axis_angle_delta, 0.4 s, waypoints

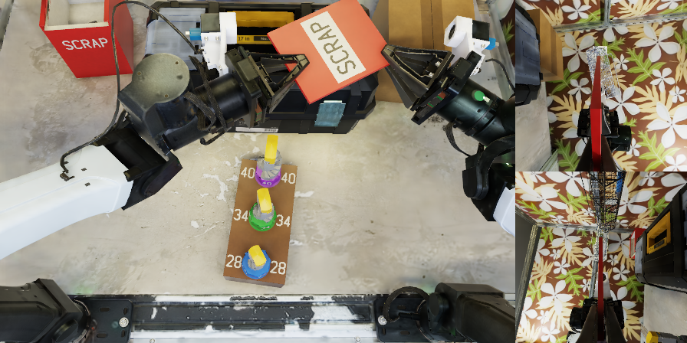R 324 -176 300, 58 81 9, 11 4 -99, 5. L 310 -54 302, 49 -87 3, -10 -3 99, 5. Camera 4 9 721, 35 -2 -94, -1 -100 2

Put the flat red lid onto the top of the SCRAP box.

right position: -0.2 0.2 0.0; rotation: 0.19 0.17 0.97 1.2; gripper: 2.6
left position: 0.0 0.0 -0.2; rotation: -0.06 0.96 0.28 0.6; gripper: 0.0
